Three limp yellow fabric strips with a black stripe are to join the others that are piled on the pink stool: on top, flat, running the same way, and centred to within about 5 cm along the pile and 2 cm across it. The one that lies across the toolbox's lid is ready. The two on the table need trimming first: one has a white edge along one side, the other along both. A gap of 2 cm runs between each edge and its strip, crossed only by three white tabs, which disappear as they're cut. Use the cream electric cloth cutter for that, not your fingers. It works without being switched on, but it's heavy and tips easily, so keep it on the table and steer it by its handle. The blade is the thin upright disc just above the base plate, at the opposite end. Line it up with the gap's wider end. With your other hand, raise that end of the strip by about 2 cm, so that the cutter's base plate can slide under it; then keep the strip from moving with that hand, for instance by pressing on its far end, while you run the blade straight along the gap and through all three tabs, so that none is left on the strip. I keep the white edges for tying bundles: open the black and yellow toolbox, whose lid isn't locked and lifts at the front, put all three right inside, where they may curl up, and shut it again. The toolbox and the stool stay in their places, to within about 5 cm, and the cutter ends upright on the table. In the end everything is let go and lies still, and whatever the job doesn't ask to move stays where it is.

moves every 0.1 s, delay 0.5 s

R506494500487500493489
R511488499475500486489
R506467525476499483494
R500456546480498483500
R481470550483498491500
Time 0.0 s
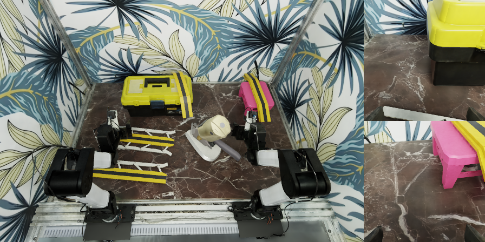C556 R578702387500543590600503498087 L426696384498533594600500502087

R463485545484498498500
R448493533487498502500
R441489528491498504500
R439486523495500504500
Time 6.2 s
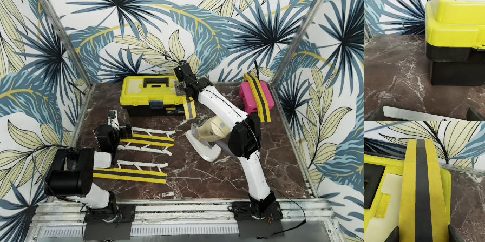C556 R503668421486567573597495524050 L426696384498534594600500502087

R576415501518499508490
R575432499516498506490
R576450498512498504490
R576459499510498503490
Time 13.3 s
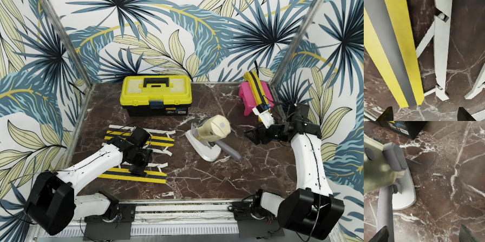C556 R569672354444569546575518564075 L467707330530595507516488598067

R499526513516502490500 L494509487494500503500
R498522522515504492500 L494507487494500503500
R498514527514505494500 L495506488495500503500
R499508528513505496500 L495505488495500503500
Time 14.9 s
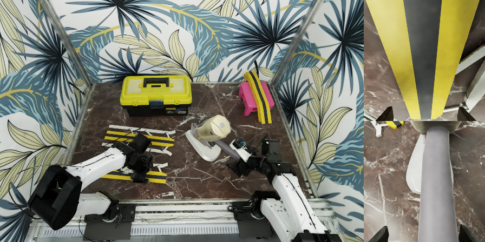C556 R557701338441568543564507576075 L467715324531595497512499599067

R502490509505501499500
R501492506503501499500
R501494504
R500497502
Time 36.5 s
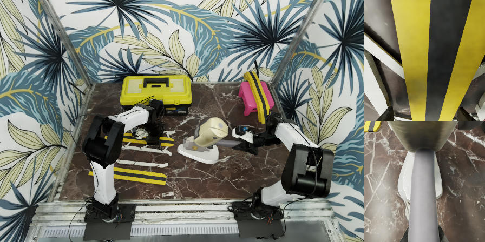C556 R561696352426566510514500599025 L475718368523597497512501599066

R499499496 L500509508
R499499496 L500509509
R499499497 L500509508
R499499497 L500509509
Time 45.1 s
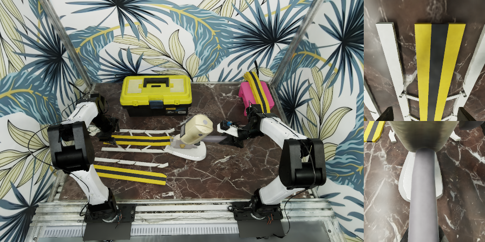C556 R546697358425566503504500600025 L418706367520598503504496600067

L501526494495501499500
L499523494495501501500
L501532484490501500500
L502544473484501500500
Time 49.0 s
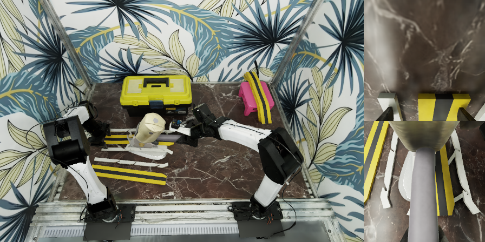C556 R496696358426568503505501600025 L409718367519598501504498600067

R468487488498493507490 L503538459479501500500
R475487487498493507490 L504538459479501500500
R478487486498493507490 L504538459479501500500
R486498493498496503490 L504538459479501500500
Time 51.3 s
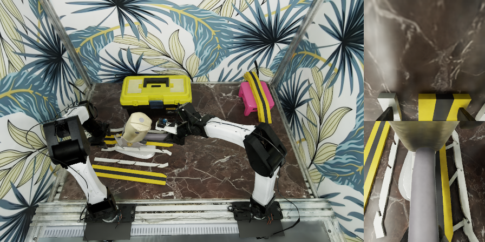C556 R487696360426567501502500600025 L409718367519598501504499600067

R558503465485497502490 L503538459479501500500
R556502465485496503490 L504538459479501500500
R554500463485496504490 L504538459479501500500
R553499462485496506490 L504538459479501500500
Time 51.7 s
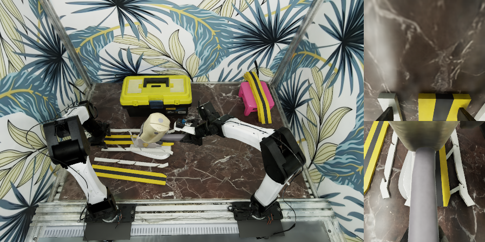C556 R507696360427568502503500600025 L409718367519598501504499600067

R551497460485496507490 L507537458479501497500
R548495459485496508490 L510536456479502495500
R545493459485496509490 L510510474487500493500
R543492459485496510490 L510485492496498491500
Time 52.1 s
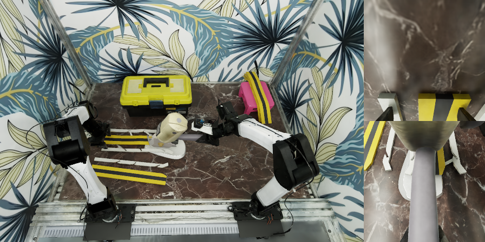C556 R525696360427568503504500600025 L409718367519598501504499600067

R543491465487497509490 L516472493496496493500
R542490472488498509490 L521460498497495497500
R528487490489500512490 L542467506501494500500
R514483506490502515490 L564480510503494500500
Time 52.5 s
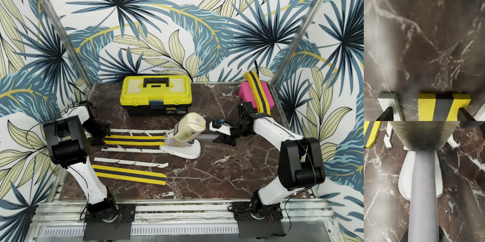C556 R544697360427568504506500600025 L409718367519598501504499600067

R498483519490502515490 L579495505501495499500
R488483527490504516490 L581505499498494499500
R485483525490504515490 L578507497497493499500
R483484520490504515490 L577505498498493499500
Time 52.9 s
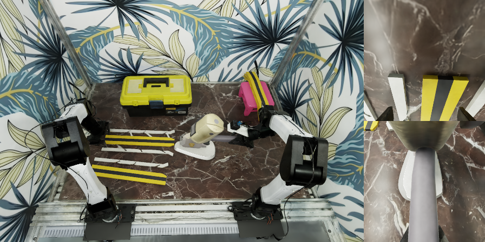C556 R562697359427568505507500600025 L413709367521598501500499600067

R482484511490503515490 L574503500499494499500
R482484505491502514490 L571503504500494499500
R482485500492501514490 L568509508504495497500
R483485497493501514490 L567517510506496496500
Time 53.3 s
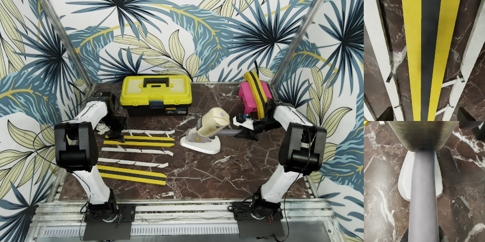C556 R565696368427568505507500600025 L436706370521598502503497600067

R483485494493501514490 L547525504504497497500
R483485493493501514490 L528528499501499498500
R487493492494499508490 L508531494496499501500
R491502491496497502490 L499532491492500503500
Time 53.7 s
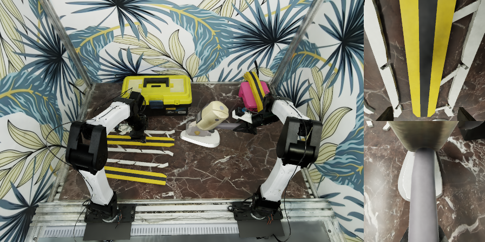C556 R565696376427568505508501600025 L461705370522597504503495600067

R491501491496497503490 L498532491491500504500
R491501491495497503490 L498532491491500504500
R491501491495498503490 L499528492492500504500
R491501491495498503490 L499526494493500503500
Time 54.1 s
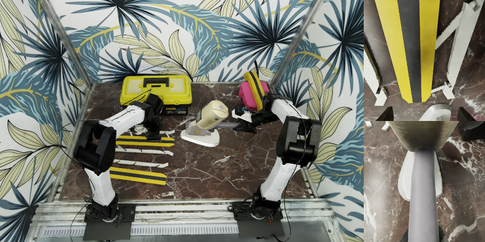C556 R565696376427568505508500600025 L476708371526596510504488599067

R491501491495498503490 L499522495494500503500
R491501490494498503490 L500520496495500502500
R491501491495498503490 L501516497496500502500
R492501491495498503490 L500514497496500501500
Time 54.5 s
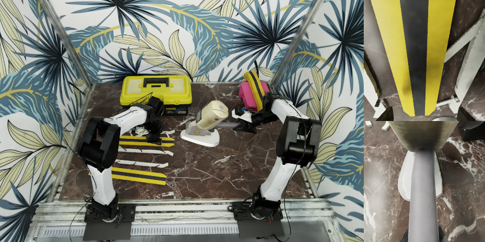C556 R565696376427568506507500600025 L476714370524597505504494600067

R493501491495498503490 L500512498497500501500
R494501491494499503490 L501512498497500501500
R495501491494499503490 L501512497497500501500
R495501491494499503490 L501512497497500501500
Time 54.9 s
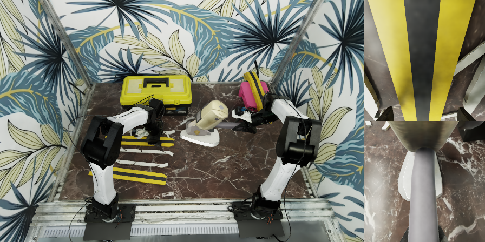C556 R564696376427568506507499600025 L475717370523597502504497600067

R496500491495499502490 L501510498
R496500491495500502490 L501506498
R496500491495500502490 L501502499
R496500491495500502490 L501502499
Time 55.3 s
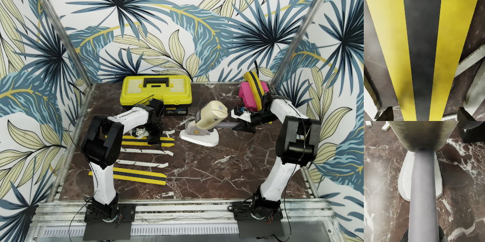C556 R564697377426567505506499600025 L475717370523597502505497600067

R496500491495500502490 L501502499
R497500491495500502490 L501502499
R498500492495500502490 L501502499
R499500493496501502490 L501502499
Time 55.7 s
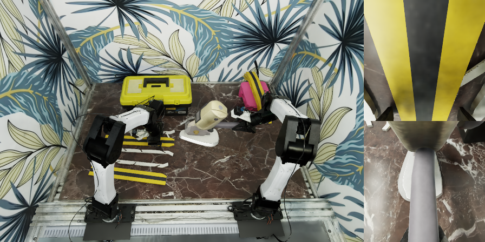C556 R563697377426567505505499600025 L475719369522598500504499600067

R499500494496501502490 L500502499
R499500494496502502490 L500502499
R499500495496502502490 L500502499
R500501495496502501490 L500502499
R500500495497501501490 L500502499
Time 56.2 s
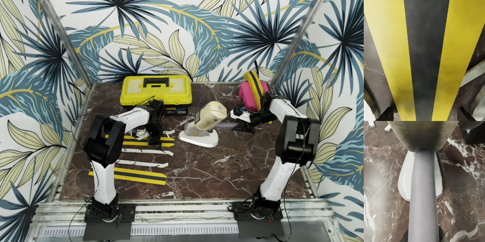C556 R563697376426567503504500600025 L475719369522598500504499600067

R500501496497501501490 L500502499
R500501496497501500490 L500502499
R501500497497501500490 L500502499
R501500499499501499490 L500502498499500501476
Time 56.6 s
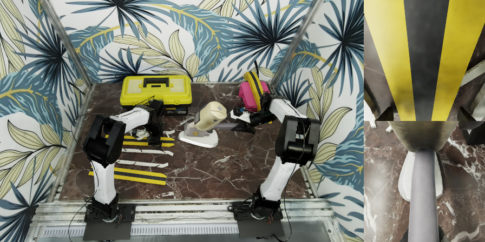C556 R563697376425567503504500600025 L475719369522598500504499600067

R501500502501500498490 L500502498499500501476
R501500502 L499502497499500501486
R501500502 L499502497499500501493
R502500502 L499495497499500501494
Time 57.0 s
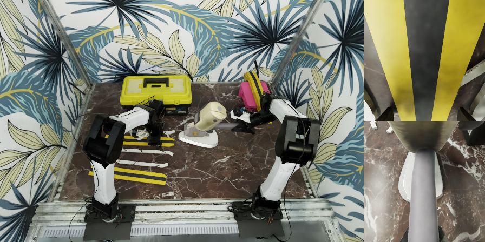C556 R562697375425566503504500600025 L475719369522598500504499600067

R501500502 L499487497499500501494
R501500502 L499482497499500501504
R501500502 L499478497
R502493513506502500490 L498480498
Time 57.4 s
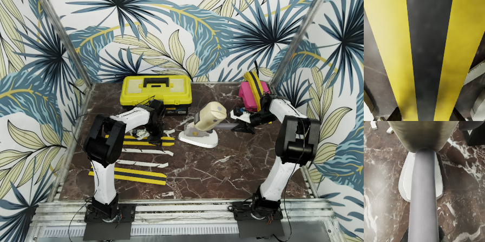C556 R562697375425566503504500600025 L476719370522597500504499600050

R502487523510505502490 L498483499
R494486525511505502490 L498485499
R487485527511505503490 L499485500
R481486528513503502490 L499484501
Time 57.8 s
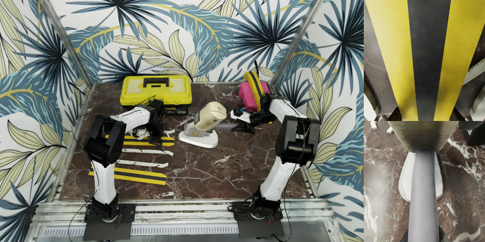C556 R562697375425566503504500600025 L476718369521598499504500600050

R477486529515502502490 L499484501
R475486529516501502490 L499485501
R475485529517501502490 L500487501
R478484530517500502490 L500489502503500498500
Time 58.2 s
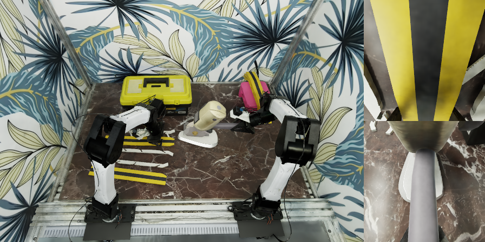C556 R561696376425566503507504600025 L476718369521598498504501600050

R480484530518500502490 L501493502
R485484527518499503490 L501497502
R489485524518498503490
R493485523518498503490 L501505501
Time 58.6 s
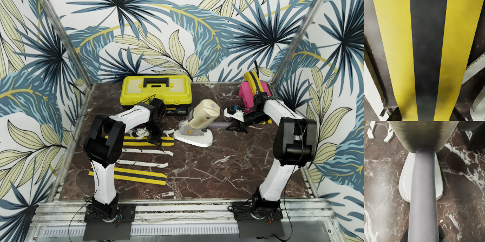C556 R554696376425566503508505600025 L475716368520598498504501600050

R494484523518498503490 L501508501
R497494515512497500490 L501508501
R500504506507497497490 L500508500
R500504507507497497490 L500508498
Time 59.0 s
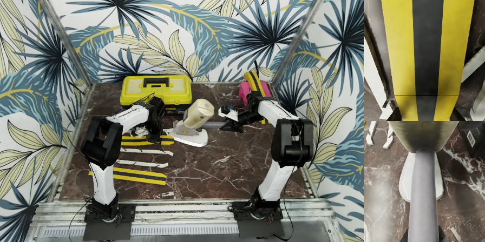C556 R549696376425566503508505600025 L475713369521598500504500600050

R500503507507497497490 L500508498
R500503507507497497490 L499507498
R500503507507497497490 L499507498
R500503507507497497490 L499507498
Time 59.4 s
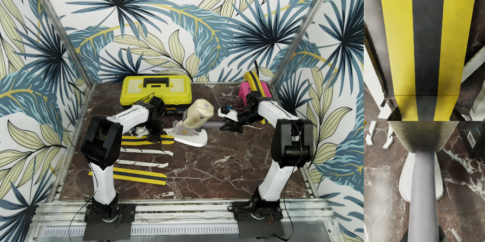C556 R549696376425566503508505600025 L476713369522598500504499600050

R500503507507497497490 L499505498
R500503507507497497490 L499504499
R500503507506497497490 L499503499
R501503507506498498490 L499503499
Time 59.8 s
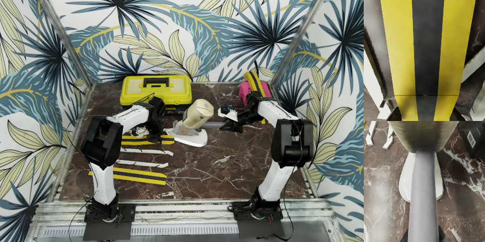C556 R549696376425566503508505600025 L476714369522598501504498600050

R502502507504499498490 L499503499
R503502507503500499490 L499503499
R503501507503501499490 L499503499
R503501507503501499490 L499503499
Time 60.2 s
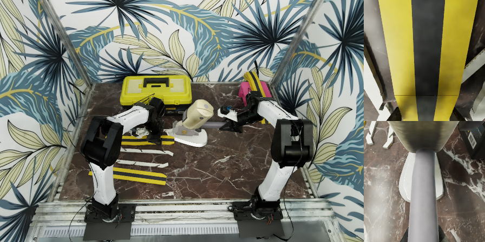C556 R548696376425566503506503600025 L476715369522597501504498600050

R503502506503501499490 L499502499
R503501506503501499490 L500502499
R503501506
R502501506
R502501505
R502501505
R502501505
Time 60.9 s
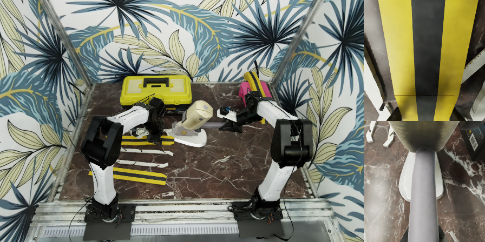C556 R548696376425567503505501600025 L476715369522598500504499600050

R503501505 L499500500499500501518
R502501505 L499500500499500501518
R502501505 L500500500500500501512
R503501505 L501498502
R502501505 L501497503
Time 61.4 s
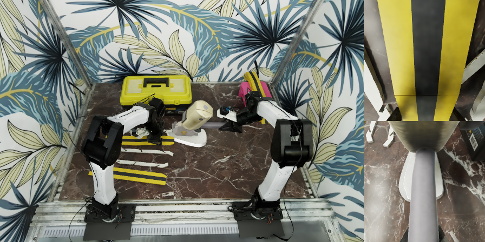C556 R548696376425567503505501600025 L476715369522598500505499600050

R502501505 L500497503
R502501505 L499498499499499500500
R502501505 L497498495497499501500
R502501505 L498488493497502501500
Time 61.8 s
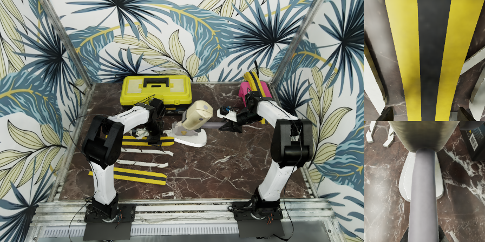C556 R548696376425567503505501600025 L475716368521598499505500600067

R502501505 L499477493498504500500
R502501505 L480473499500506499500
R503501505 L460474504501506498500
R502501505 L437479507502505498500
R502501505 L425482509503505498500
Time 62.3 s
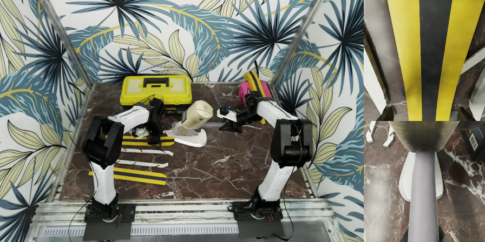C556 R548696376425567503505501600025 L475715367521598497505502600067

R502501505 L423488506502505498500
R502501505 L424493501501506499500
R502501505 L434495499500506499500
R502501505 L442495500501506499500
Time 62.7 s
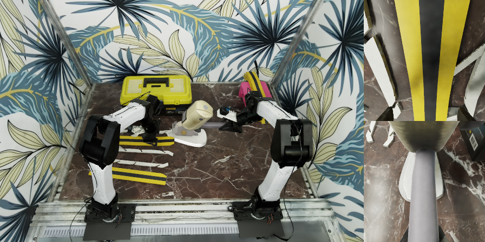C556 R548696376425567503505501600025 L465710369521598496507503600067

R502501505 L448496504501506499500
R502501505 L449500508502505499500
R502501505 L451509512503504500500
R502501505 L451515514504502500500
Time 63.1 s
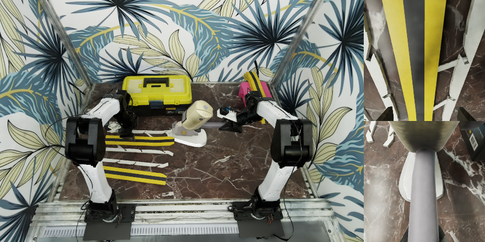C556 R548696376425567503505501600025 L438708372521598497504502600067

R503501505 L468520512504501500500
R502501505 L483523511504501500500
R502501505 L495520507503501500500
R502501505 L500519503
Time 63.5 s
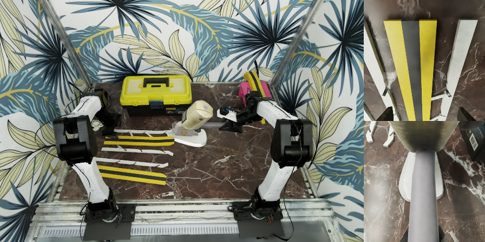C556 R548696376425567503505501600025 L420708374521598500505499600067

R502501505 L498517499499501501500
R502501505 L496515497499500502500
R502501505 L497527486493501502500
R502501505 L499540476487501502500
